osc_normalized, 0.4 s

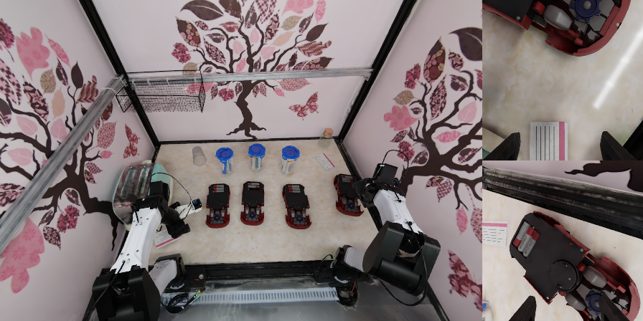R 271 -457 131, 50 -28 -82, -85 -33 -40, 55. L 179 290 108, 20 -21 -96, -88 -47 -8, 73. Camera -150 49 860, 65 0 -76, -3 -100 -3

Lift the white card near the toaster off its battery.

[0.000, 0.000, 0.000, 0.000, 0.000, 0.000, -0.20, -0.144, 0.534, -0.072, -0.024, -0.036, 0.305, -0.85]
